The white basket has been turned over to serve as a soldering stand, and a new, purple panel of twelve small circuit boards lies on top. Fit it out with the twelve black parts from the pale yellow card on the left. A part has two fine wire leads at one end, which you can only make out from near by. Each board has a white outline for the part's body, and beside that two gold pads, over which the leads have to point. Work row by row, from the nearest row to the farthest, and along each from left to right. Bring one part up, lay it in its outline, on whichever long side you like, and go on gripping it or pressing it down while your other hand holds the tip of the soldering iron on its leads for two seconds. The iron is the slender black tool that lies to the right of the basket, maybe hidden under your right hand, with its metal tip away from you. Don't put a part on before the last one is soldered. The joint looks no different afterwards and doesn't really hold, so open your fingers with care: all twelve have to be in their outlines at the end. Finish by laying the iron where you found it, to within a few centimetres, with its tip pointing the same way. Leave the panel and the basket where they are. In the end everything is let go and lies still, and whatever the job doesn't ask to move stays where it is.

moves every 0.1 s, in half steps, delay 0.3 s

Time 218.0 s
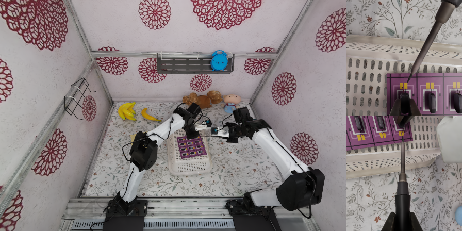C550 R569676363467587537503462592015 L537688369541591508517501401009

hold
L497502500
L494502499
L493504498
L493504498500498500500
L492504496
L492500496
L495494496
L496492498
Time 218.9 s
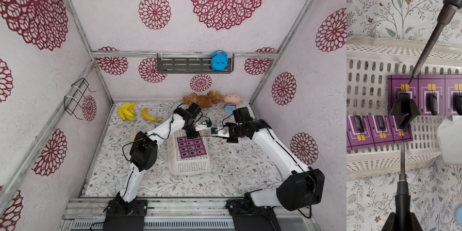C550 R569676363467587537503462592015 L537689369541591508517501401009

L493492498
L493490498
L496490498
L497490500
L497492500
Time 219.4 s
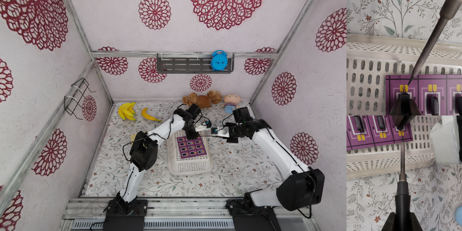C550 R569676363467587537503462592015 L537690369541591508517501401009

L497498500
hold
hold
hold
hold
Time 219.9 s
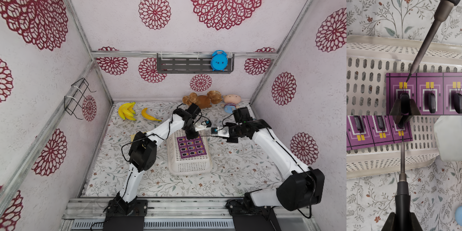C550 R569676363467587537503462592015 L537688368542591509517502401009

hold
R497504500 L497502502
R493506501 L495506504
R491508502500502500490 L496508505
R490512500 L500508503
R489516499 L502504503
R493520498 L504504502
R498522497 L504502502
